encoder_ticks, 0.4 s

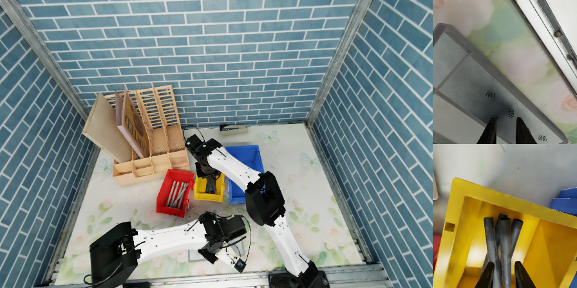R joints 37 136 124 -68 11 28, 417 -22 72, 25 -4 -97, 13 -99 8, 20. L joints -70 109 75 -53 0 60, 118 -29 41, 1 -4 -100, -76 65 -3, 18. Camera -61 -36 888, 62 -2 -79, -6 -100 -2
2473,3599,3463,1275,2178,2370,20,1250,3293,2906,1440,2047,2730,18

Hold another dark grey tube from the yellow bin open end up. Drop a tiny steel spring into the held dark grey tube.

2465,3600,3429,1327,2175,2344,19,1250,3297,2898,1440,2049,2720,19
